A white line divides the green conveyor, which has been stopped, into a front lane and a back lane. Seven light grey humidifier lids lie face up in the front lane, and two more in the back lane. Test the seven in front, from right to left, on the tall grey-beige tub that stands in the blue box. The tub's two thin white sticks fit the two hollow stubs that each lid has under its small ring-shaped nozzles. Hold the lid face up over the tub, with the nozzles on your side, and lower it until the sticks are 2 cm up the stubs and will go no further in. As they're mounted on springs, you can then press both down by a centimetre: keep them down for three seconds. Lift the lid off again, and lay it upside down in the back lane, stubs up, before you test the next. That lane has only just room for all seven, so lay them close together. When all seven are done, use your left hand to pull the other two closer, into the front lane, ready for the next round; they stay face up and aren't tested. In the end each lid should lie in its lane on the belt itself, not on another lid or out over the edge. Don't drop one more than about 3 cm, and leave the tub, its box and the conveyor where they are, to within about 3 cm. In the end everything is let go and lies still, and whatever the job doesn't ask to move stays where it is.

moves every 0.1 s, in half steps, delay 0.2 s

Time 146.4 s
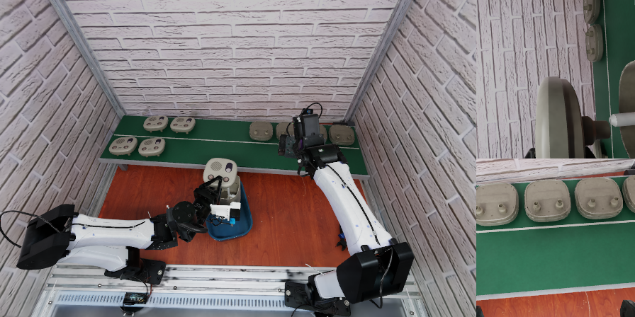C553 R548648377508567574599501488091 L484657347546506589495600496026

L512484493506508489490
L512484493506508489490
L512484493505508492490
L512484493505508492490
L510484494505508492490
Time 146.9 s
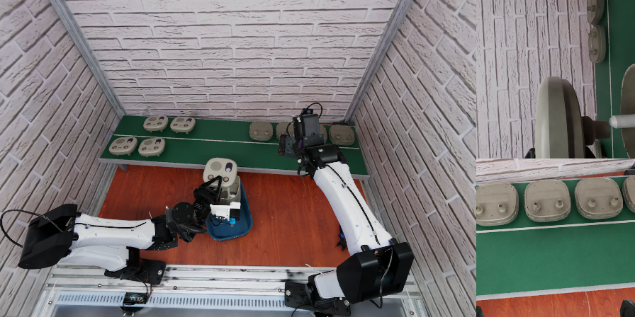C553 R548648377508567574599501488091 L484657347546505589496600497026

L509484495505506492490
L507484495503504492490
L504484499503502492490
L500486500502500493490
L497490503
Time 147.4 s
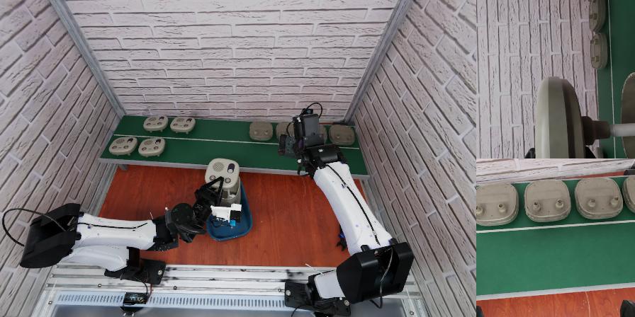C553 R548648377508567574599501488091 L485657346550503587497600498026

L497494503
L497496503
L498496501
hold
hold
L499496503
hold
hold
L497500499
L497502497
L497502497
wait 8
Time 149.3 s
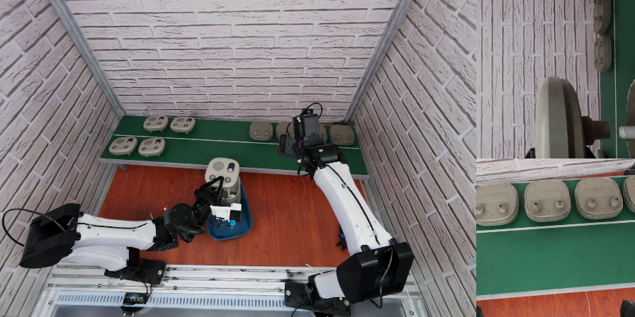C553 R548648377508567574599501488091 L485656346550501587499600499026

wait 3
L500500500
L498504501
L498508501
L500512500
L503516501
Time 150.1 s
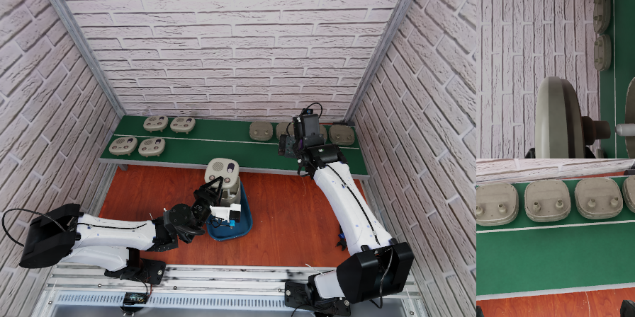C553 R548648377508567574599501488091 L485657346550501587500600499026

L503522501
L505530502
L505538502
L505536502
L505534502
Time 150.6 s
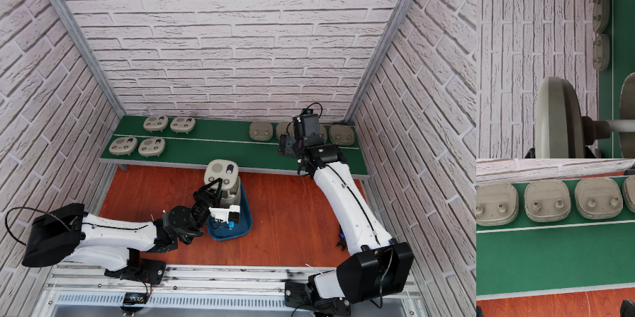C553 R548648377508567574599501488091 L484660346550500587501600499026

L505532502
L505534502
L503528503
L503526503498500507490
L503524501497500510490
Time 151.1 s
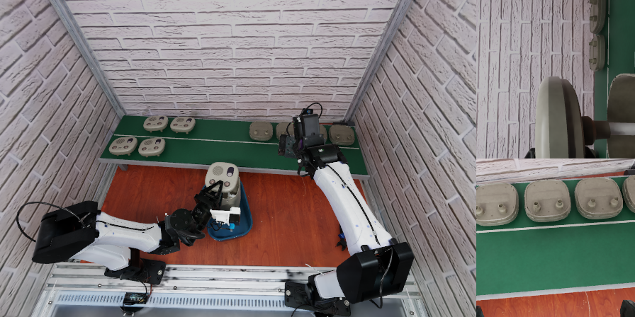C553 R548648377508567574599501488091 L484662346550499587503600500026

L503526501497500510490
L503526503497500510490
L505526502497500510490
L503524501497500510490
L503524501497500510490
L503522501497500510490
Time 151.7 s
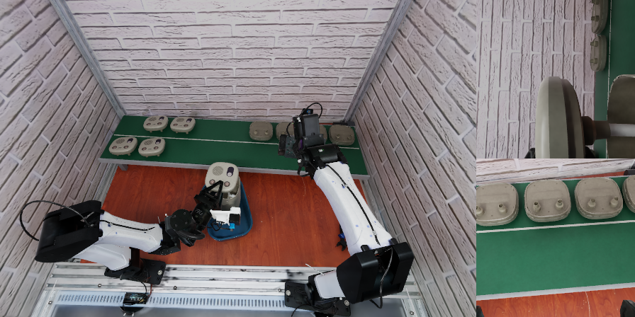C553 R548648377508567574599501488091 L484662346549498587504600500026

L503520501497500510490
L502516499497500510490
L500514500498500507490
L500510500498500505490
L500506500
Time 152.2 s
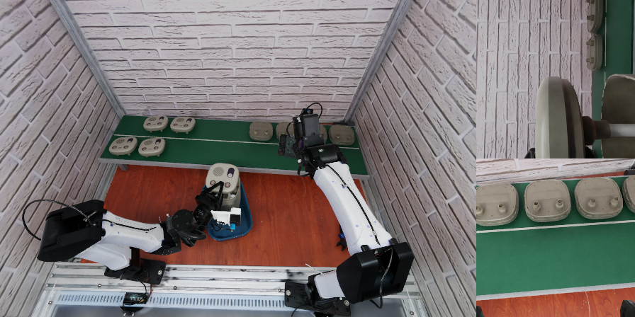C553 R548648377508567574599501488091 L485664346549500587501600499026

L500506500
hold
hold
hold
hold
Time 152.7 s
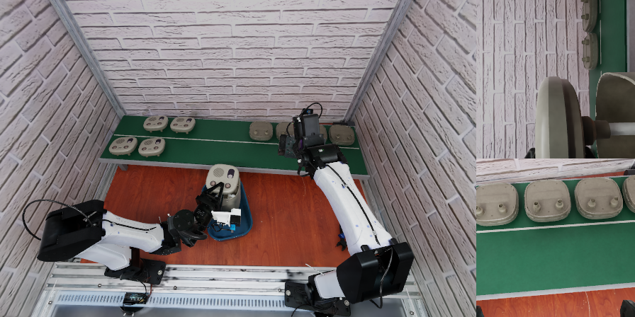C553 R548648377508567574599501488091 L485666346549502587499600499025

hold
hold
hold
hold
hold
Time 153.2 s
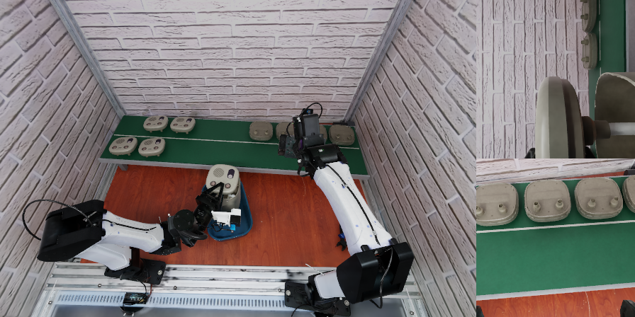C553 R548648377508567574599501488091 L485666346549502587499600498025

hold
hold
hold
hold
hold
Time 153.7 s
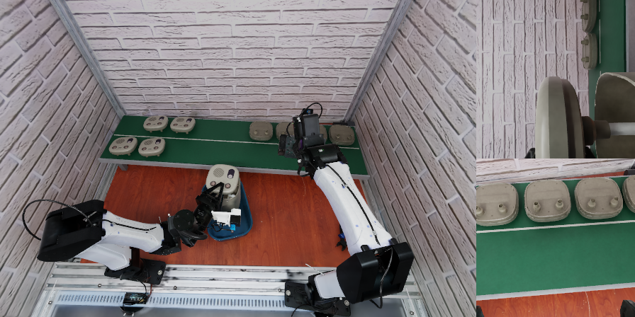C553 R548648377508567574599501488091 L485666346549502587499600498025

hold
hold
hold
hold
hold
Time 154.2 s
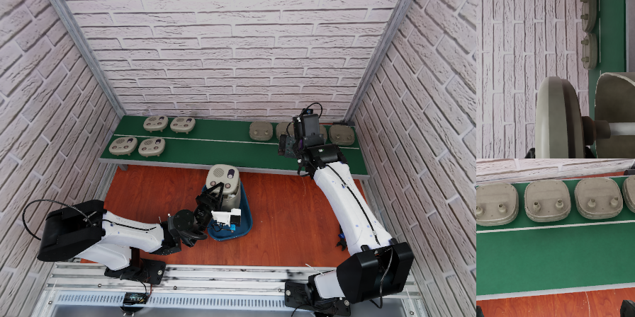C553 R548648377508567574599501488091 L485666346549502587500600498025

hold
hold
hold
hold
hold
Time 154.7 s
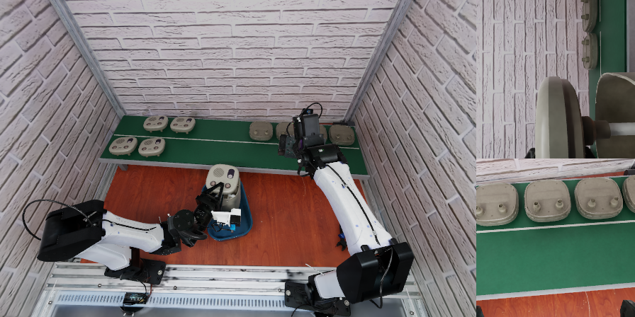C553 R548648377508567574599501488091 L485665346549501587500600498025

hold
hold
hold
hold
hold
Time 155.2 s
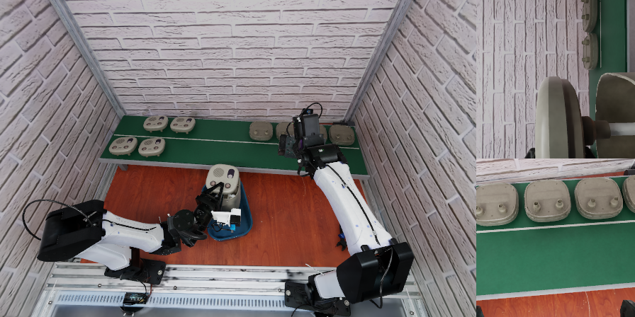C553 R548648377508567574599501488091 L485665346549501587500600499025

hold
hold
hold
hold
hold
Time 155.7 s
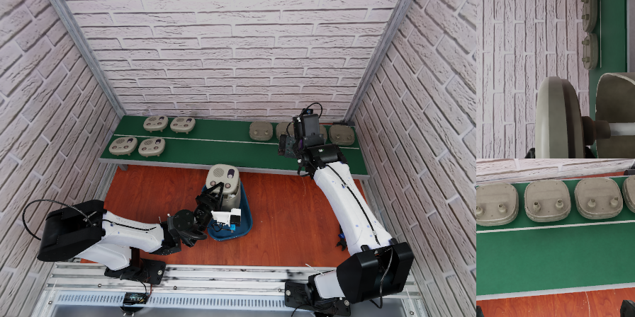C553 R548648377508567574599501488091 L485665346549501587500600499025

L502486499
L500474500
L500462500
L501452502
L501444504
L501438504503496497490
L501446504502496495490
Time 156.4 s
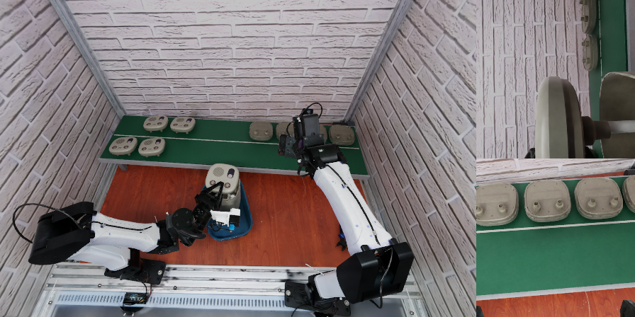C553 R548648377508567574599501488091 L485663345550504586497600498025

L500452504503496492490
L500454504504496488490
L500454504506496487490
L500454504506496487490
L500454504506496487490
